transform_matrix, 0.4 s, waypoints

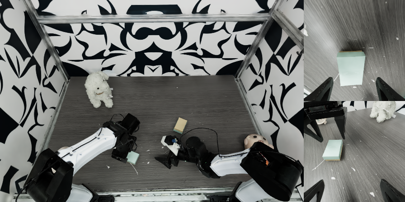R 219 1 74, 35 85 -40, 92 -39 -2, 91. L 214 160 64, 8 -6 -99, 92 -38 10, 69. Camera -104 56 876, 60 -1 -80, -1 -100 1
right matrix: 0.175 0.919 0.354 0.219 0.356 -0.394 0.847 0.001 0.918 -0.022 -0.396 0.074; gripper: 0.091
left matrix: 0.380 0.921 0.084 0.214 0.924 -0.376 -0.062 0.160 -0.026 0.102 -0.994 0.064; gripper: 0.069

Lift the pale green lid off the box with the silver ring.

right matrix: 0.136 0.930 0.341 0.219 0.333 -0.367 0.868 0.010 0.933 -0.005 -0.360 0.086
left matrix: 0.377 0.922 0.092 0.215 0.926 -0.372 -0.065 0.161 -0.026 0.109 -0.994 0.064; gripper: 0.068
